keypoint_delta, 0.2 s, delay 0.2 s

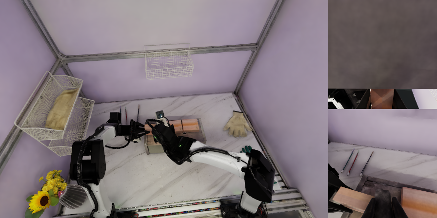R -32 652 423, -27 42 87, 95 -2 31, 22. L -100 704 425, 100 3 4, -4 3 100, 21. Camera 882, -1 78 63, 100 2 0

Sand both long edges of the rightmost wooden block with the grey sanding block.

R445504500517503502474505490 L501502502500502480499504521
